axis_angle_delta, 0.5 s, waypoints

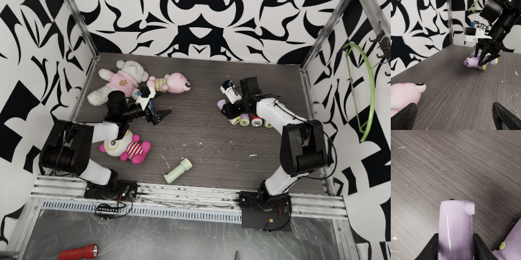R 363 -142 96, 36 42 -83, 63 -77 -12, 36. L 327 121 172, 48 -87 -11, -88 -48 -4, 86. Camera -186 -24 918, 47 1 -88, 7 -100 2

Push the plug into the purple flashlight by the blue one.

right position: 5.3 -3.4 -5.2; rotation: -0.20 0.05 -0.98 40.8; gripper: 1.8
left position: -0.3 0.0 0.2; rotation: -0.45 0.84 -0.30 2.7; gripper: 8.7
